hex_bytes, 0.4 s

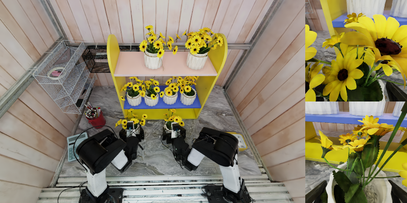R 118 737 396, -16 18 97, 99 -2 17, 94. L -124 726 391, -9 21 97, 100 1 9, 93. Camera 802, 0 77 64, 100 0 0

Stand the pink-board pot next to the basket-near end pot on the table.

BD68F96B08137B0817000BC78E169A7397E4821001
